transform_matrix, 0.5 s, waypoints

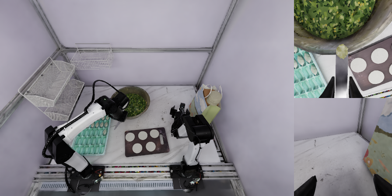R 412 -328 83, 92 -33 -19, -33 -94 2, 93. L 277 100 179, 27 -7 -96, -35 -94 -3, 19. Camera -131 -60 876, 64 -1 -77, -1 -100 0
right matrix: 0.189 -0.331 0.924 0.412 -0.041 -0.943 -0.330 -0.328 0.981 0.024 -0.192 0.083; gripper: 0.093
left matrix: 0.898 -0.349 0.268 0.277 -0.344 -0.937 -0.066 0.100 0.274 -0.033 -0.961 0.179; gripper: 0.019

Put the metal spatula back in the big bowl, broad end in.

right matrix: 0.188 -0.332 0.924 0.412 -0.041 -0.943 -0.330 -0.328 0.981 0.024 -0.191 0.083
left matrix: 0.807 -0.584 0.094 0.364 -0.580 -0.812 -0.066 0.124 0.115 -0.001 -0.993 0.159; gripper: 0.015
